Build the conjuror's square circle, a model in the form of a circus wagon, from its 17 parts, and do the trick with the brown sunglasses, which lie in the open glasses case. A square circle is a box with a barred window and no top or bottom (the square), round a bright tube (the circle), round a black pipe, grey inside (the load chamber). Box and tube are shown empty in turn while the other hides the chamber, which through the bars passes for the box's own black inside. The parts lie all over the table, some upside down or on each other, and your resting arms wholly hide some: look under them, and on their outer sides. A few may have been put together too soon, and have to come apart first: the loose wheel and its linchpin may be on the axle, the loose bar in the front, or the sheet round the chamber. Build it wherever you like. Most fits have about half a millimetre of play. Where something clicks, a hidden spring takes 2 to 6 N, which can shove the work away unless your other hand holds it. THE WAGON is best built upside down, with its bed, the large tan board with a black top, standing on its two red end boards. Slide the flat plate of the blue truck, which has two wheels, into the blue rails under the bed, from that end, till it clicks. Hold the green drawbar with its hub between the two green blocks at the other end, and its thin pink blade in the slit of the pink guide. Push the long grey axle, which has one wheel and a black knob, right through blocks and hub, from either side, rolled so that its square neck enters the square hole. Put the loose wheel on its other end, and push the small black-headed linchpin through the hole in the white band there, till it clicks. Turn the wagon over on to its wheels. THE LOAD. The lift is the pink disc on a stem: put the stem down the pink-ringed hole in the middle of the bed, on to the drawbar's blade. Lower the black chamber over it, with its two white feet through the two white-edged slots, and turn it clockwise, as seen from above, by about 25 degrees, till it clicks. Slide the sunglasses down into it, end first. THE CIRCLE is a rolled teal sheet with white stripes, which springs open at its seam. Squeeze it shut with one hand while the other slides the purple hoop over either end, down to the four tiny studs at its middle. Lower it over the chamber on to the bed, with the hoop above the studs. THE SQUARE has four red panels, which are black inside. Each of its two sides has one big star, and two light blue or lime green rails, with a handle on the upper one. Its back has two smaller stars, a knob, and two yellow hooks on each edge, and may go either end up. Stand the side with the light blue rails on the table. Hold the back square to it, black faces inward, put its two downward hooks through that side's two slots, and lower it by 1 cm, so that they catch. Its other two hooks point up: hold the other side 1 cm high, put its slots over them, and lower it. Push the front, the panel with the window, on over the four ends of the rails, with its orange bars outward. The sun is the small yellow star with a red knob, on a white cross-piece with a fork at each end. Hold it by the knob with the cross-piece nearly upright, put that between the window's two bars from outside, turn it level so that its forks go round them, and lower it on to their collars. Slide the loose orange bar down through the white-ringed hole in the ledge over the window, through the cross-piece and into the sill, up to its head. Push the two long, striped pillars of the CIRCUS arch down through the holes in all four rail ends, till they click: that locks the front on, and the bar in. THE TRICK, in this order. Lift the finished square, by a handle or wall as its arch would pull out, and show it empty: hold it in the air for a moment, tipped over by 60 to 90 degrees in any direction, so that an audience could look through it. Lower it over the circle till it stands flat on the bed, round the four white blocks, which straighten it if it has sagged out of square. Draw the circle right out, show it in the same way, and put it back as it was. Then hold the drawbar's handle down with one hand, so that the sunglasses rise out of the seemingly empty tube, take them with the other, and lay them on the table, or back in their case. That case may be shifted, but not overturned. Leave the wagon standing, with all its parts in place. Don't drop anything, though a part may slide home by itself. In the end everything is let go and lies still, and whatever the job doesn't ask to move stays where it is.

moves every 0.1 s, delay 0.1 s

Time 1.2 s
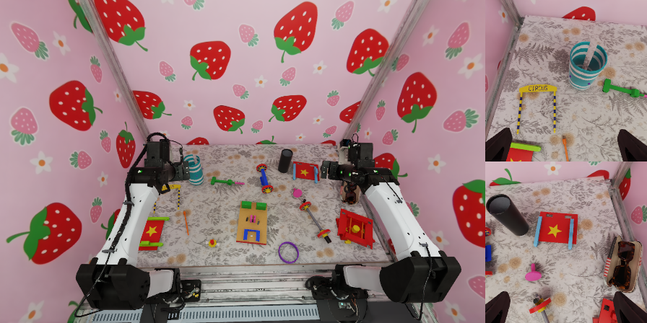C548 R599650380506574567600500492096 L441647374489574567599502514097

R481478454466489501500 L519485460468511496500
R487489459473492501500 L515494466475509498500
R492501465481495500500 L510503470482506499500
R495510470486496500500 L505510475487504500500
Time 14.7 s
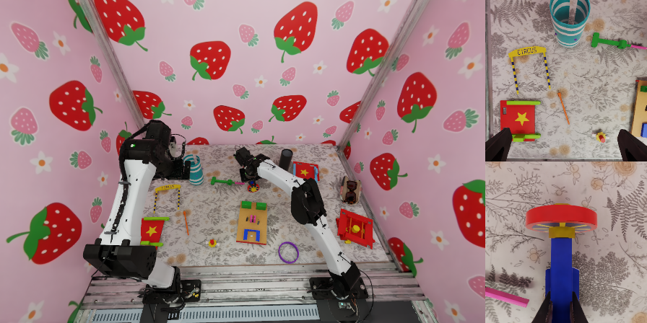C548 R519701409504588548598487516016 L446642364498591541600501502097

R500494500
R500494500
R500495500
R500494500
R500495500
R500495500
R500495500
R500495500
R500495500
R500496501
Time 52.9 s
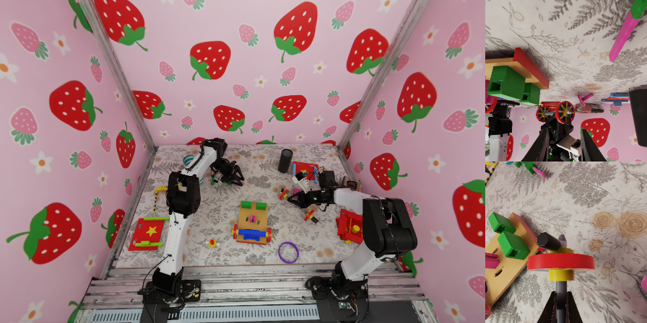C548 R560698374428564527565547560010 L508689390568571482525501597029

R467509505498483501491
R465509504498482501491
R465509503497481501491
R469509503497482502491
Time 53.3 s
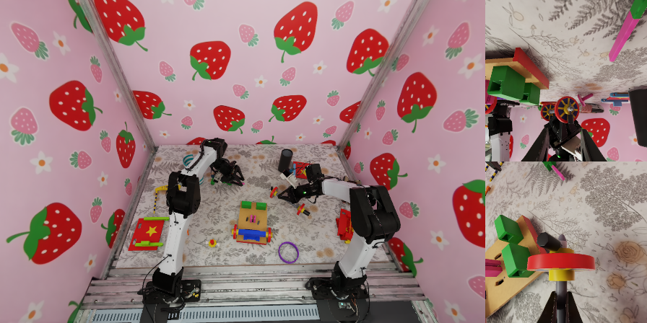C548 R549699379425565515553545571010 L508689390568571482525501597029

R468511501496481502491
R470512498495482501491
R470511498495483501491
R479510493494487501491
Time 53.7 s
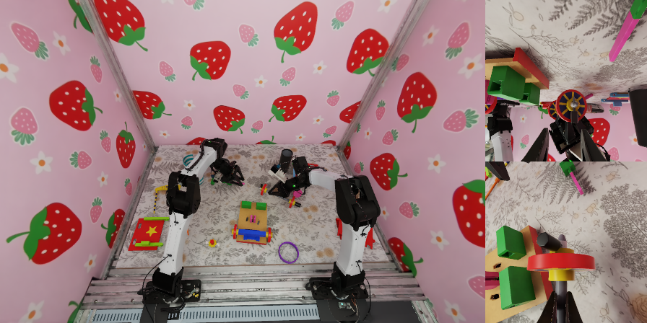C548 R538700384424565503540544580010 L508689390568571482525501597029

R485510491494489501491
R488510492494490501491
R487510494494490501491
R487510493494491501491
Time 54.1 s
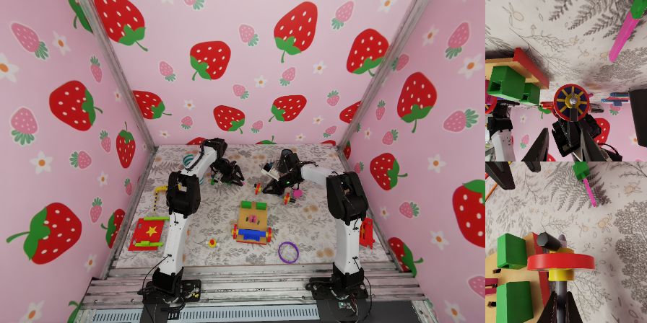C548 R533701386424565495532544584010 L508689390568571482525501597029

R489510491494492501491
R491510490493493501491
R492510491493494501491
R492510492493494501491
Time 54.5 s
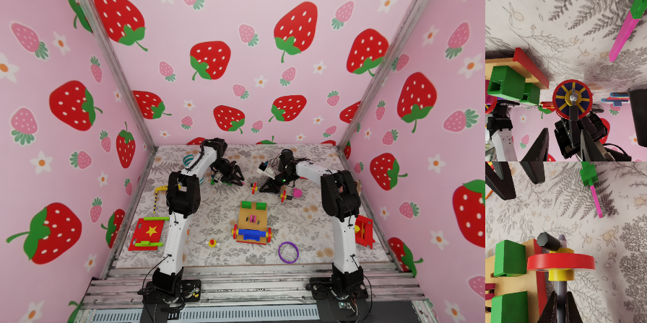C548 R529701387425565490526543586010 L508689390568571482525501597029

R492510491494494501491
R494509490494495501491
R497509489494496501491
R499509490493498501491
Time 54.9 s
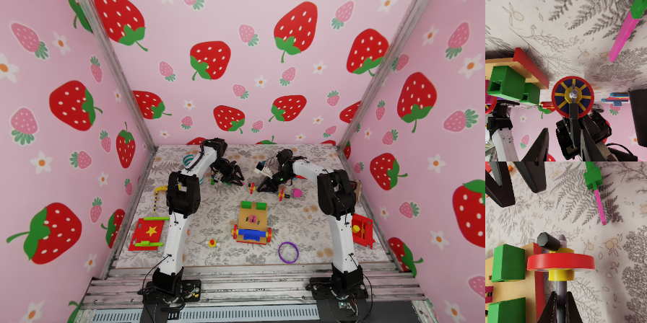C548 R526702387425565487523543587010 L508689390568571482525501597029

R500509491493498502491
R500509491494498502491
R500509491494498502491
R500507492495499501491
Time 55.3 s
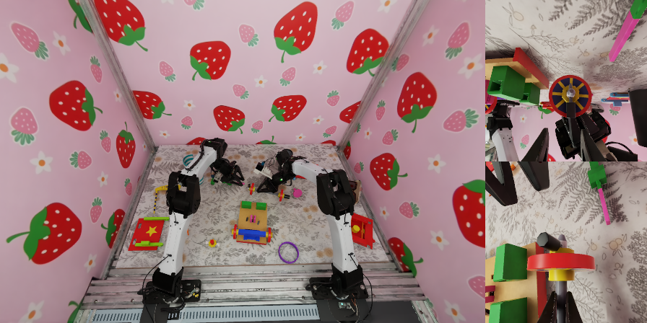C548 R526702387425565485521545587010 L508689390568571482525501597029

R501505495496500501491
R501502497
R501501498
R501502499
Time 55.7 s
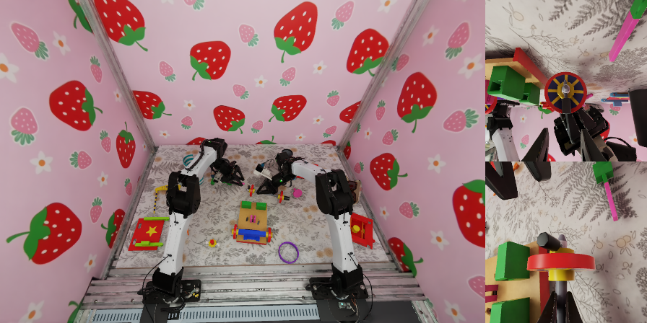C548 R526703385424563483520548586010 L508689390568571482525501597029

R502503499
R502503499
R502503499
R501502499
hold
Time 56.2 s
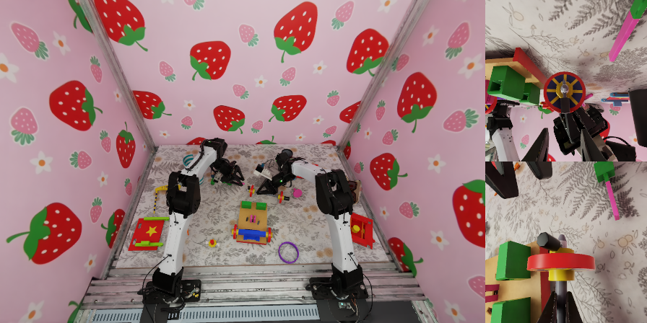C548 R526704385424563482520548585010 L508689390568571482525501597029

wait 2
R501504500501500499491
R501507500503500498491
R501509501504500498491
R501508503504500498491
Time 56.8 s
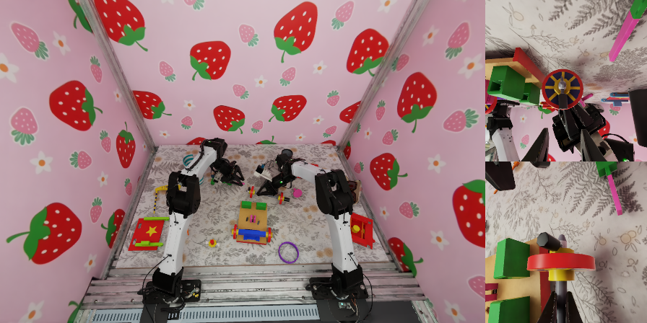C548 R526705384424563482520549585010 L508689390568571482525501597029

R500507506505500498491
R500505506504500498491
R501505505503500498491
R501505503503500497491
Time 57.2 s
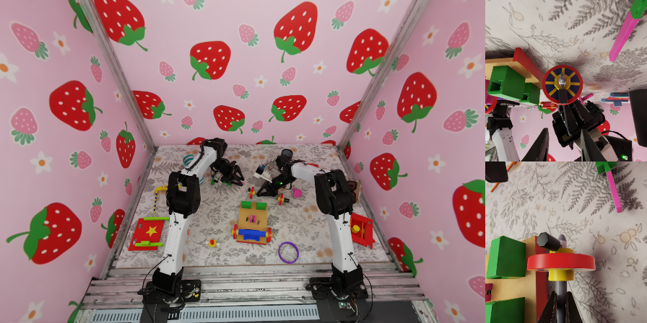C548 R526707384424563483520548585010 L508689390568571482525501597029

R501504503503500497491
R501503504503500497491
R501503503503500497491
R501503503503500497491
R501503503503500498491
R501503502502500498491
R502502502
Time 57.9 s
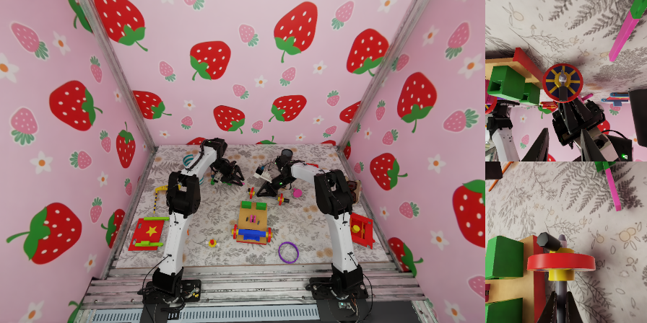C548 R526707384425564483521547586010 L508689390568571482525501597029

R501502501
R501501501
R501501501
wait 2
L507509497499501500500
L513516495
L513517495
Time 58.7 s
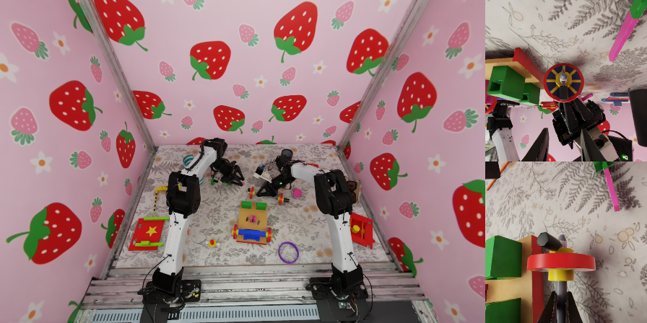C548 R526707385425564483521547586010 L508690390568571483525500597029

L514521494497500500495
L514519496497500500495
L513518497497499500500
L511521496496499500500
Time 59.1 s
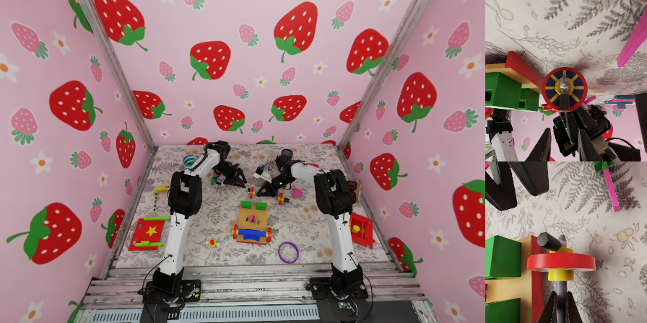C548 R526707385425564483521546586010 L511693389568571482526500597025

L508520495495499501500
L507519496496499501500
L507520496496499501500
L508522495496499501500
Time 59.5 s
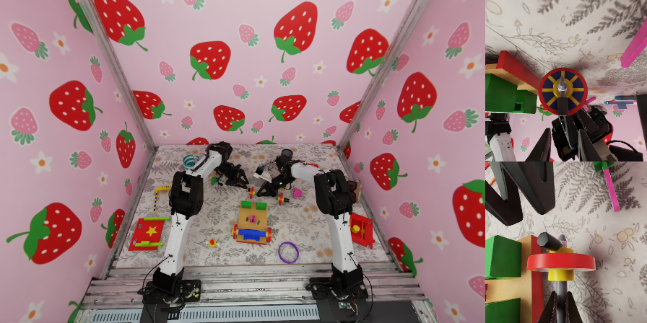C548 R526707385425564484521546586010 L513694389569570482526500597025

L509522494496499501500
L510521495496499501500
L507518496496499501500
L505516497496499501500
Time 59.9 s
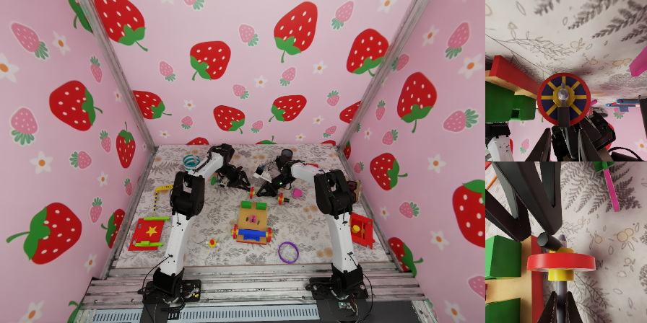C548 R526707385425564484521546586010 L515697388569570482526500597025

L502516496496499501500
L502516496496499502500
L502516496496499502500
L502515496496499502500
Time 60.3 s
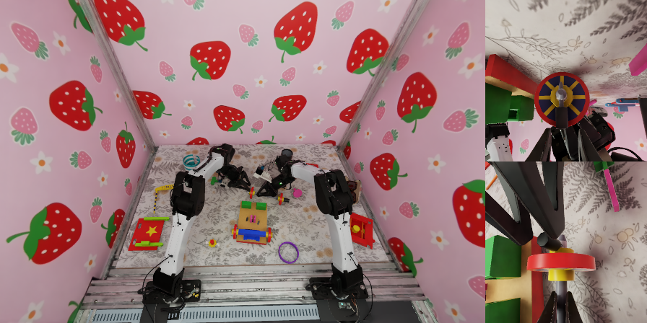C548 R526707385425564484521546586010 L516697389569570482526500597025

L501514496496500501500
L501512497497500501500
L500508498
L500502499
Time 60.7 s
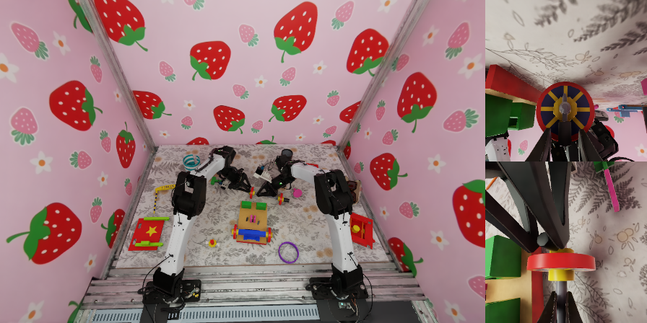C548 R526707385425564484521546586010 L516700388568570480525503597025

hold
L500498501
L500498501
L500498500
L500498500
L500498500
L500498500
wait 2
L500498500500500500475
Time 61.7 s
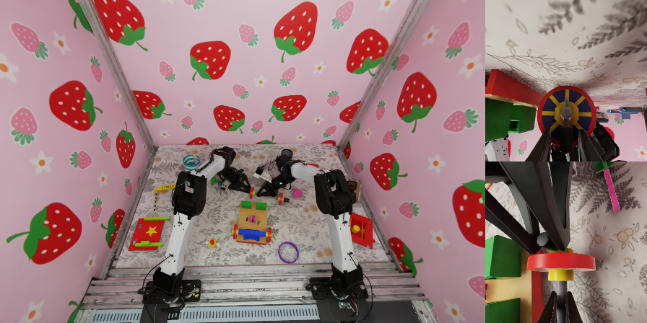C548 R526707385425564484521546586010 L516701387568570480525504597025

L500498500500500500475
L500498500500500500491
L500498500500500500491
L500498500500500500491
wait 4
R502505499499501498491 L501496500501500499491
R503509498498501497491 L503493501501500498491
R504513497497501496491 L503490501502500497491
R506516496496501495491 L504487502502500496491
R507520496496502494491 L505484502502501495491
R508523495496502493491 L506481502503501494491
R509526495496502492491 L507478503503501494491
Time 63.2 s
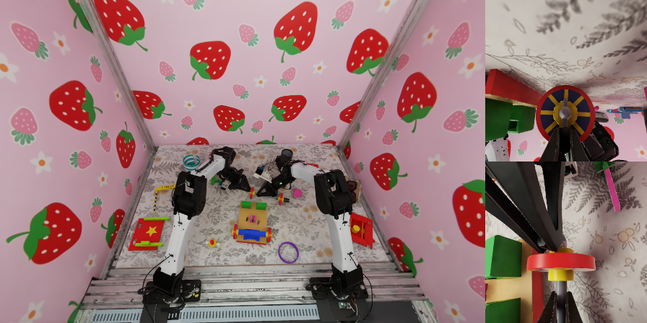C548 R526707385425564483521546586010 L516701388568570480525503597010

R510529494495502491491 L507476502503501493491
R510528494495502491491 L507471502503501493491
R510528494495501491491 L507466502503501493491
R506517497497501494491 L504460501502500496491
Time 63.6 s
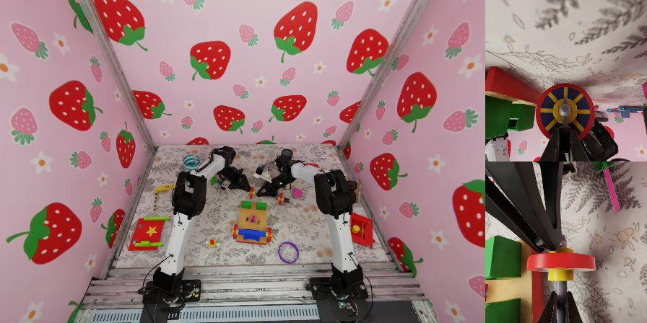C548 R526707385425564484521547586010 L516700388568570480525503597010

R502506500499500498491 L502458500501500498491
R502506499 L502465499
R503507499 L501476498
R503507499 L500488496
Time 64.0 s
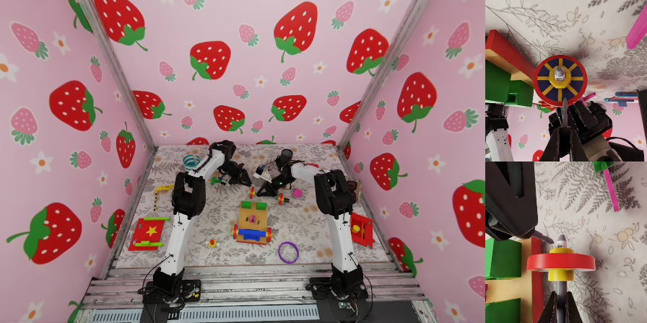C548 R526707385425564484521546586010 L517692389569569481525502597010

R502507499 L500490498
R503507499 L501490500
R503507499 L501490501
R502507499 L501490501
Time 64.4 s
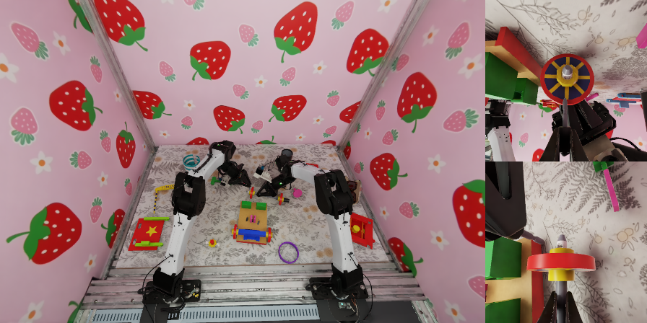C548 R526707385425564484521546586010 L517691388569569479525504597010

R502506499 L501491501
R502506499 L501492501
R502506499 L501495501
R502506499
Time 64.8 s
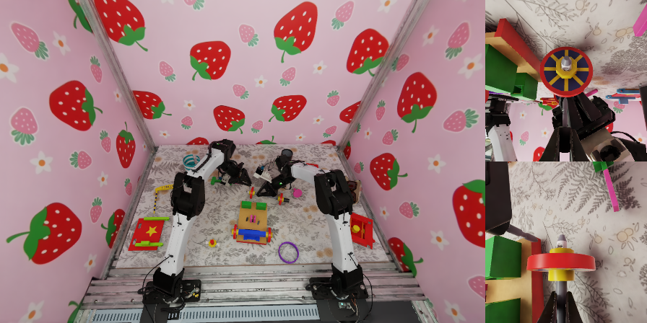C548 R526707385425564484521546586010 L517689388570569480525502597010

R502506499 L500502501
R502506499 L500502501
R502506499 L500502501
R502506499 L500502501
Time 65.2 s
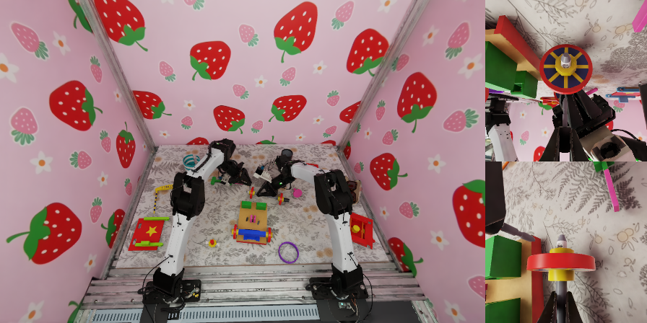C548 R526707385425564483521546586010 L517688388570569480525502597010

R502506499 L500502501
R502506499 L500502501
R502506499
R502506499 L500502500
R502505499
R502506499 L494504498505504504491
R502506499 L489506496510508508491
R502506499 L484508495515512512491
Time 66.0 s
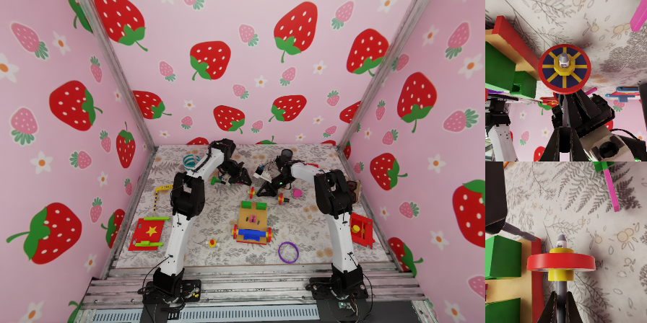C548 R526707385425564483521546586010 L517689388569569481526500597010

R502506499 L480510493518514515491
R502506499 L477511492519515517491
R502506499 L476512492520515518491
R502506499 L476513495521515518491
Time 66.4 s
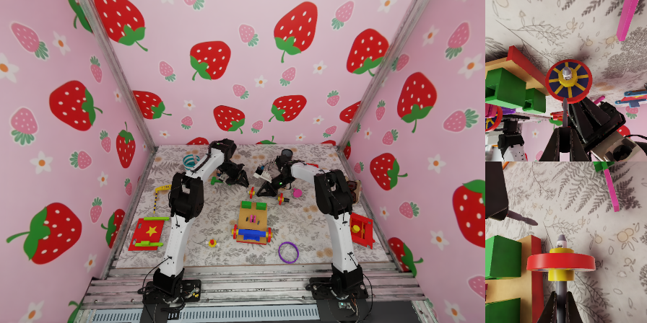C548 R526707385425564483521546586010 L513690386559579484538490592010

R502505499 L475514497521515518491
R502506499 L475514500522515518491
R502506499 L475514501522516518491
R502506499 L475513502522516518491
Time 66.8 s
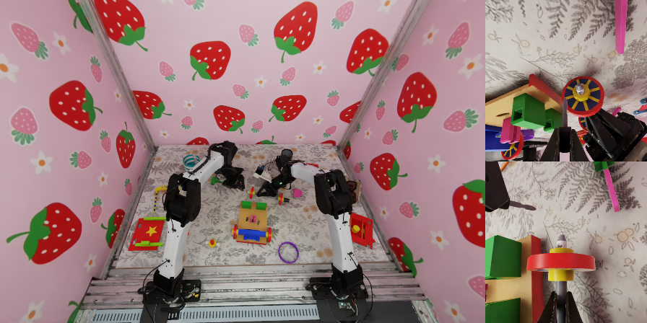C548 R526707385425564483521546586010 L508693383546589492552481584010

R502506499 L476512503523516518491
R502506499 L475511503523516518491
R502506499 L475511504523515518491
R502506499 L475510506523515518491
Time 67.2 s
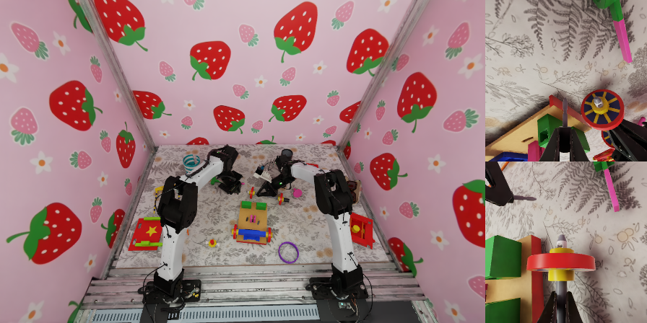C548 R526707385425564483521546586010 L502696380532595501566476571010

R502506499 L475509507524515518491
R502506499 L475509508524515518491
R502506499 L476508508524515518491
R502506499 L477507509524515518491
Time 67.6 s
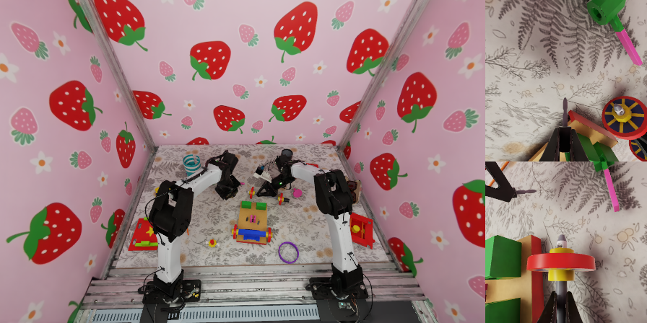C548 R526707385425564483521546586010 L496699378520597517580474555010

R502506499 L477506510524515518491
R502506499 L478505510524514518491
R502506499 L478504511523513517491
R502506499 L480502511523512516491
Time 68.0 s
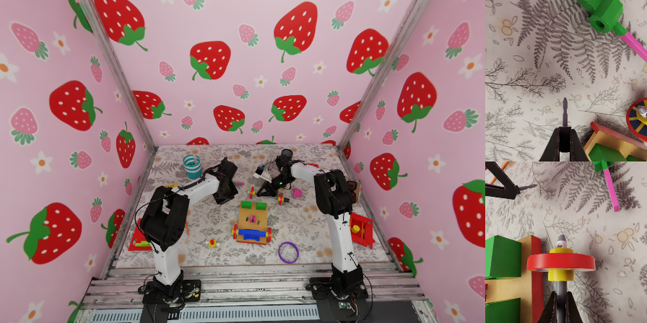C548 R526707385425564483521546586010 L492702376512595529588477540010

R502506499 L481501512522512516491
R502506499 L482500512521511515491
R502505499 L483499512520510515491
R502506499 L483499511519509514491
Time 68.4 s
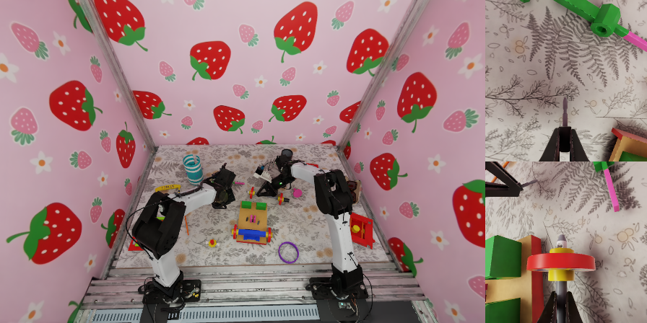C548 R526707385425564483521546586010 L488704375506590542595482526010

R502506499 L484499510519509514491
R502505499 L484498510518508513491
R502506499 L485497510518508513491
R502506499 L488495511515505510491
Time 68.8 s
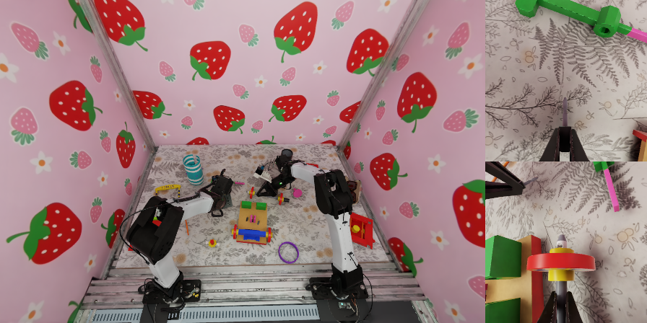C548 R526707385425564483521546586010 L484706374502585552598488515010

R502506499 L489494510514505509491
R502506499 L489494509514505509491
R502506499 L487496507514505510491
R502506499 L485497507514504511491
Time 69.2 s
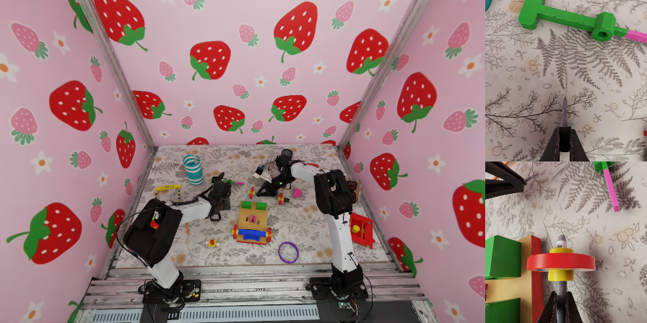C548 R526707385425564483521546586010 L482706375502580559599492508010

R502505499 L488496508512503509491
R502506499 L490494509510501507491
R502506499 L493492509509500505491
R502506499 L493492508507499504491
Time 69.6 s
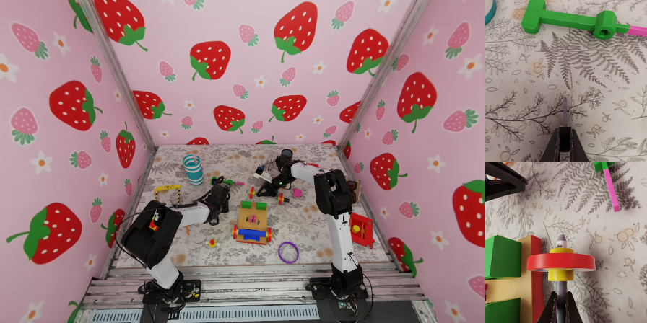C548 R526707385425564483521546586010 L481707375501577564600496503010

R502505499 L492494506506499504491
R502506499 L491496505505498505491
R502505499 L492497504504498504491
R502506499 L495498503503499503491
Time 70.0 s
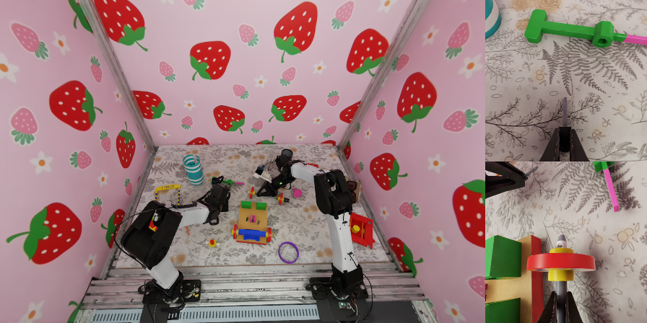C548 R526707385425564483521546586010 L480706376499574567600498503010

R502506499 L497499501
R502506499
R502506499
R502506499
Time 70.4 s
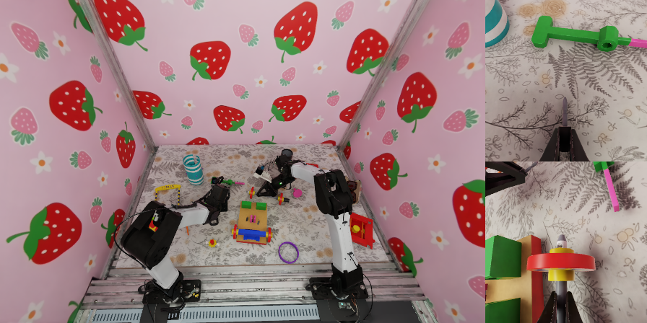C548 R526707385425564483521546586010 L479705376497573569600501503010

R502506499
R502506499
R502506499 L500505500
R502506499 L500509500
R502506499 L500511500501501499491
R502505499 L500514500
R502506499 L500516500
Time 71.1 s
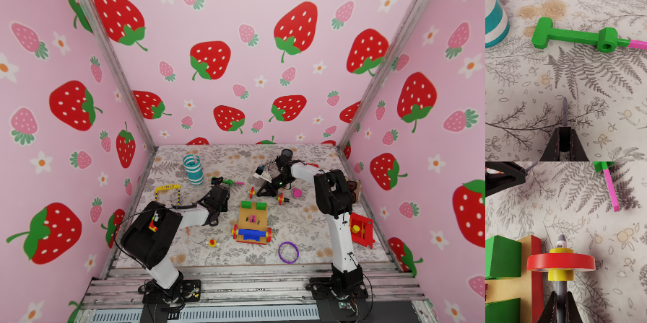C548 R526707385425564483521546586010 L479706376498571570600500503010

R502506499 L501517501
R502506499 L501516501
R502506499 L501515500
R502506499 L500512500
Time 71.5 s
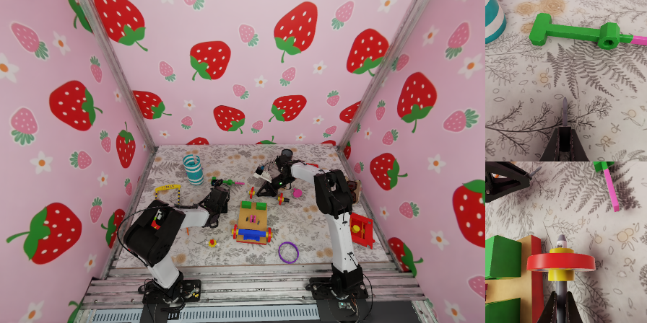C548 R526707385425564483521546586010 L479708377498570571600499503010

R502506499 L500511499
R502506499 L500510499
R502506499 L499511498
R502506499 L499511498
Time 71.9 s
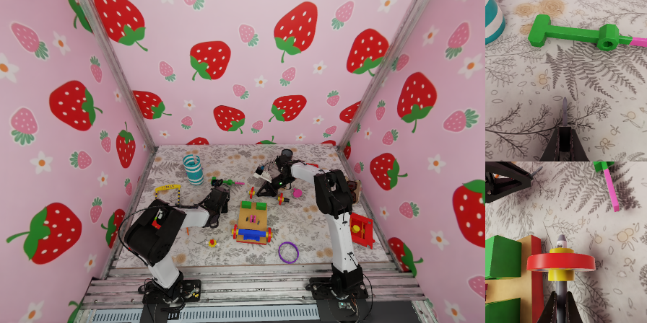C548 R526707385425564483521546586010 L479709377499570571600499503010

R502506499 L499510498
R502506499 L500506499
R502506499 L501503499
R502505499
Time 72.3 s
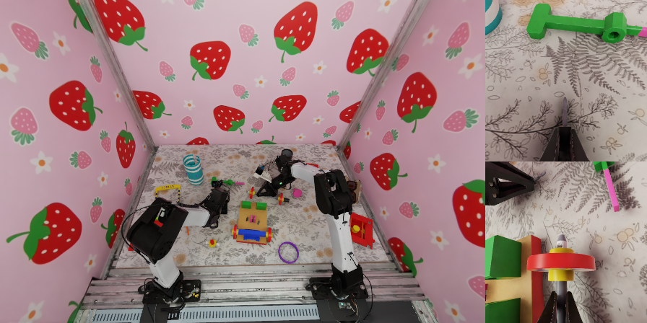C548 R526707385425564483521546586010 L479711376498572570600500502010

R502506499
R502506499
R502506499
R502506499
R502506499 L500500500501500501530
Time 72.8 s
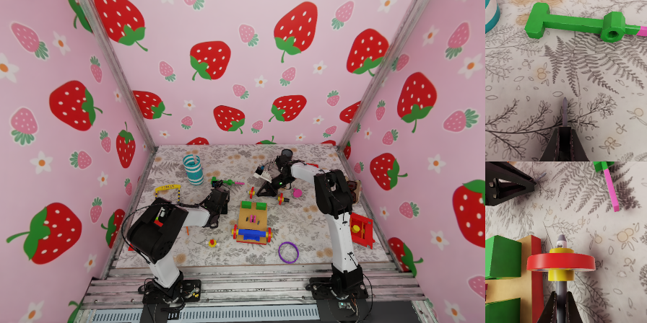C548 R526707385425564483521546586010 L479711376499572570600500502010

R502506499 L500500500501500501530
R502506499 L500500500500500501522
R502506499
R502506499
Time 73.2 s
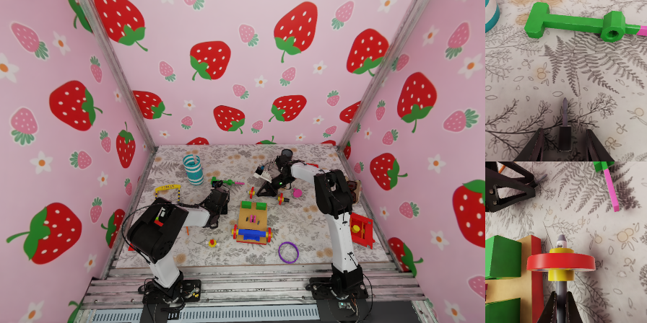C548 R526707385425564483521546586010 L479711376499572570600500502038

R502506499
R502506499 L500497497
R502506499 L501494494500500500500
R502506499 L501484485
R502505499 L501474476
R502506499 L500476479
R502506499 L498485487
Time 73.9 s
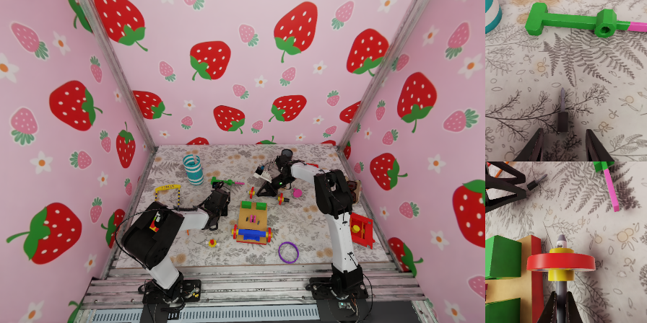C548 R526707385425564483521546586010 L480705372501571571600500500038

R502506499 L495498493
R502506499 L495503493497498500500
R502506499 L497501495
R502506499 L498499497
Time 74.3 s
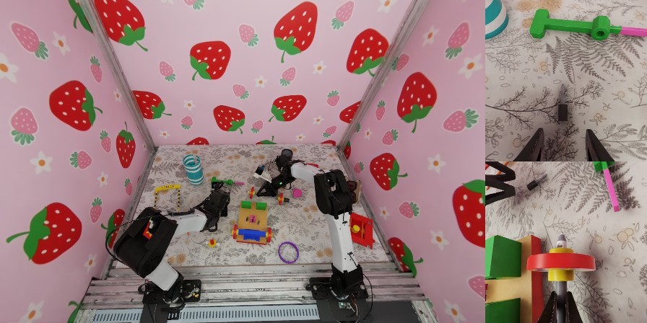C548 R526707385425564483521546586010 L480705371499572570600500501038

R502506499 L499497499
R502506499 L500496500
R502506499 L501496501
R502506499 L501498501
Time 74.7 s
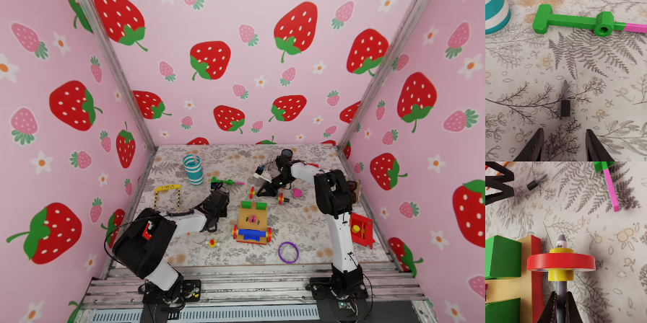C548 R526707385425564483521546586010 L479705370499572569600500502038

R502506499
R502506499
R502506499
R504499503506503496491
R505492507513505493491
R508490511519508490491
